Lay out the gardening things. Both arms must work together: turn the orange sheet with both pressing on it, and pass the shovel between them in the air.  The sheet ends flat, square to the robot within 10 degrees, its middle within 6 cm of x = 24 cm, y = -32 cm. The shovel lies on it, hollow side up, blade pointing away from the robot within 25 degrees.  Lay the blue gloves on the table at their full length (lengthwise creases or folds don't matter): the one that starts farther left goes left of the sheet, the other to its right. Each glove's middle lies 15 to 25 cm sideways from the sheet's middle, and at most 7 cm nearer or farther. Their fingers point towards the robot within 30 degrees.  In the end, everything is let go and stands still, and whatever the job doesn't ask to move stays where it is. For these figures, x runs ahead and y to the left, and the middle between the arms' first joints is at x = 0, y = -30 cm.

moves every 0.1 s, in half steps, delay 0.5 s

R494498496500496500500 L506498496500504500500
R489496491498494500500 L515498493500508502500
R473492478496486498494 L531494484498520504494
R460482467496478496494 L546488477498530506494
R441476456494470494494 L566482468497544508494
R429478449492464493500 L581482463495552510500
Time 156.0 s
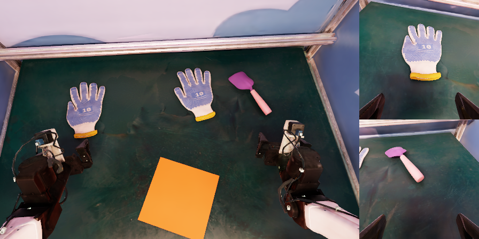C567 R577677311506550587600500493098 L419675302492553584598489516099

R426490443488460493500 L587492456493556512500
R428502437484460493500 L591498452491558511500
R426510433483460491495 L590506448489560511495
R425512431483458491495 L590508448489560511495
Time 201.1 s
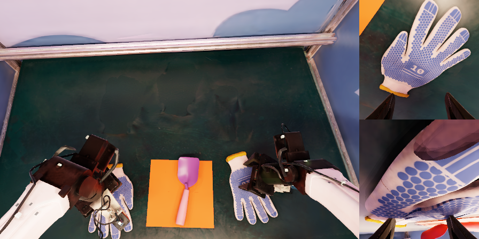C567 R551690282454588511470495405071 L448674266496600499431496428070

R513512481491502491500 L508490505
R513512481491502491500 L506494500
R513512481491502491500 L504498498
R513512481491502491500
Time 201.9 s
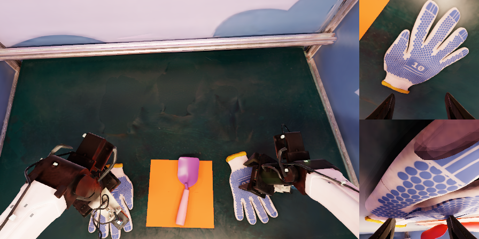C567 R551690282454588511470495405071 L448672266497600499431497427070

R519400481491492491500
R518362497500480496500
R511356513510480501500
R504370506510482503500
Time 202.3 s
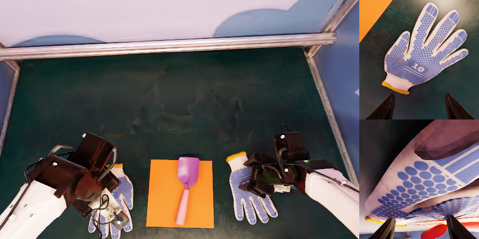C567 R551690281454588510469495405071 L449672266498600499432497427070

R498416496506486502500
R496450500506490502500
R495470508510492503500
R493472518514492503500
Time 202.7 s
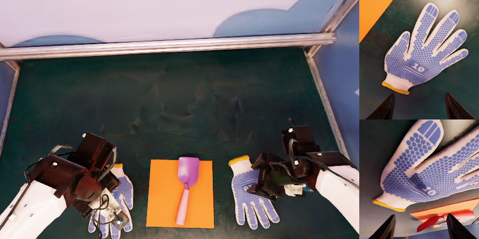C567 R555678279458591503470489405071 L449672266498600499432497427070

R492472524518492503500
R492472528520492505500
R494474528518494503500
R495480522514496503500
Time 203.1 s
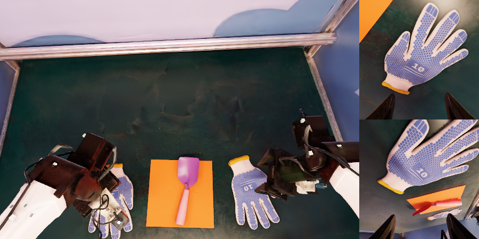C567 R556668276459591498473486405071 L449672266498600499432497427070

R495488516510498505500
R495496508506500504500
R496498504
hold
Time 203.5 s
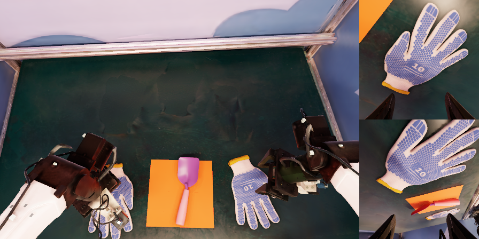C567 R556667276459591499475488404071 L449672266498600499432497427070

hold
hold
R500504498
R500504496
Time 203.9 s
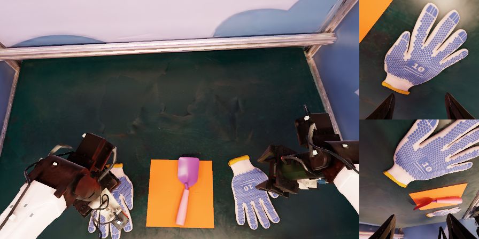C567 R555665279458591503476493403071 L449672266498600499432497427070

R500504496
R500504496
R500504496
R500504496
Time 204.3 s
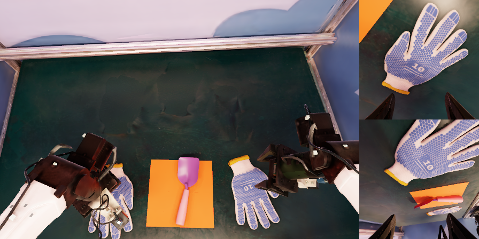C567 R555664279457590504476493403071 L449672266498600499432497427070

hold
hold
hold
hold
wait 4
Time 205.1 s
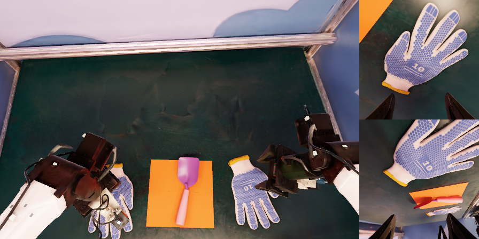C567 R555665279457590504476493403071 L449672266498600499432497427070

hold
hold
hold
hold
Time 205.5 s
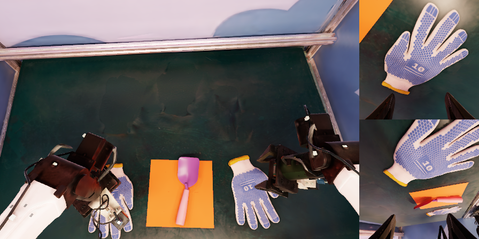C567 R555665279457590504476493403071 L449672266498600499432497427070

hold
hold
hold
hold
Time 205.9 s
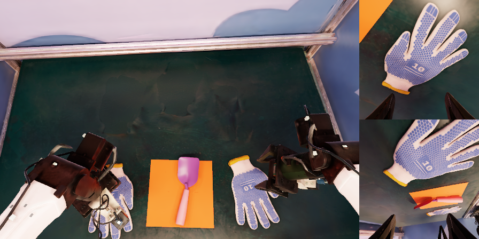C567 R555665279457590504476492403071 L449672266498600499432498427070

done
